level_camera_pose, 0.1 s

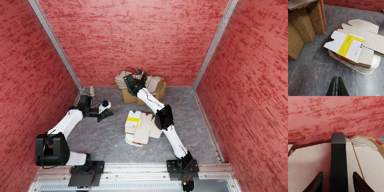R -10 657 712, 35 38 86, 93 -2 -37, 46. L -214 714 443, 83 50 25, 30 -2 -95, 0. Camera 891, 1 76 65, 100 -1 0
R498664428535538586593498463046 L446678361583550525530498405000

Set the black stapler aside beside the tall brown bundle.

R498664428534538586593498464046
